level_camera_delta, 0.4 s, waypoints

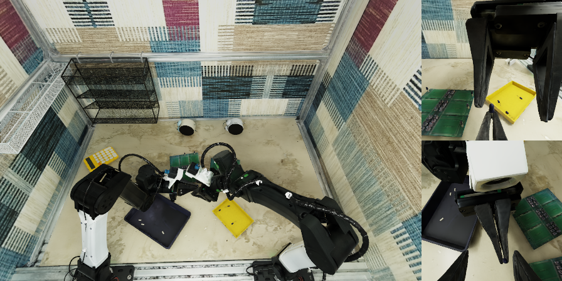R -56 740 385, -75 63 19, 27 2 96, 50. L -65 773 402, 100 1 -6, -6 -2 -100, 3. Camera 884, 0 77 63, 100 1 0

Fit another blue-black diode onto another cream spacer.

R504504517501505497486 L500500500500500500497
